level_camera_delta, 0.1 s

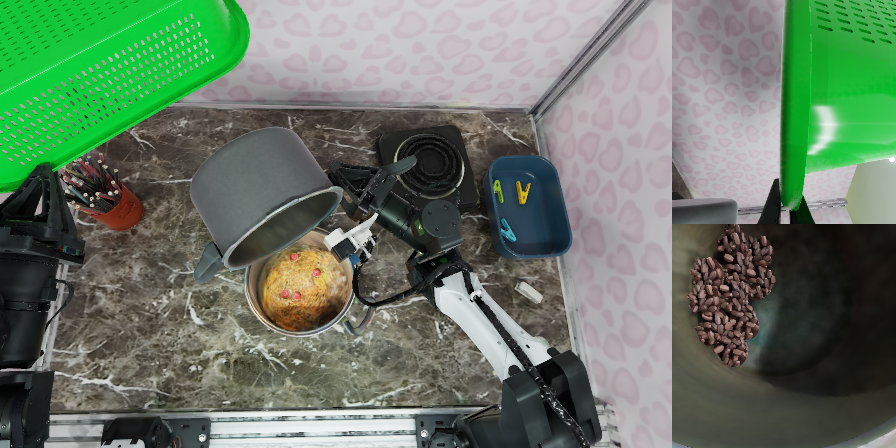R 31 626 286, -83 -7 55, 6 -100 -3, 49. L -303 438 189, 3 -7 100, 0 -100 -7, 8. Camera 920, 5 95 31, 100 -5 0

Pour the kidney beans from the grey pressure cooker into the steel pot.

R522468498515513525458 L500500500500500500492
